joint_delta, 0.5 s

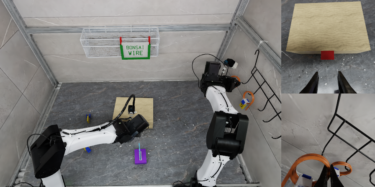R joints -10 105 87 -13 66 -2, 430 -541 300, 17 -96 -21, -83 -26 50, 8. L joints -58 104 74 -34 -32 -46, 297 -10 123, 64 -3 -76, -7 -100 -2, 36. Camera -129 -58 885, 65 0 -76, -1 -100 -1

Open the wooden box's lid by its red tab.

R496497495510502498492 L501502498506499501502
